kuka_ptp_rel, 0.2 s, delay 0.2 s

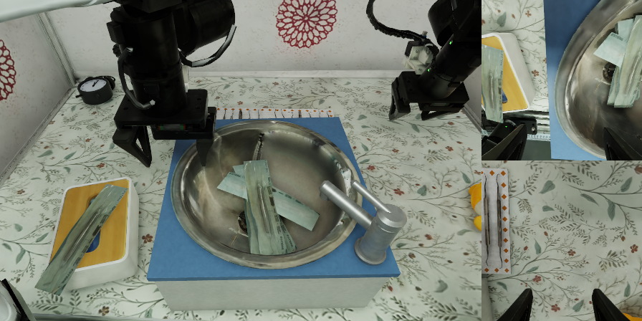R joints 0 105 85 -53 -1 0, 417 -308 120, 33 -1 -94, -1 -100 1, 59. L joints -40 96 94 -90 1 -43, 218 117 194, -2 1 -100, 4 -100 -1, 72. Camera -71 13 486, 70 3 -72, 3 -100 -2

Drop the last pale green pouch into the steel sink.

R: GRIP(60.3)
L: PTP_REL {A1 4.35, A2 -3.75, A3 -3.80, A4 0.01, A5 0.04, A6 6.65}
L: GRIP(73.2)
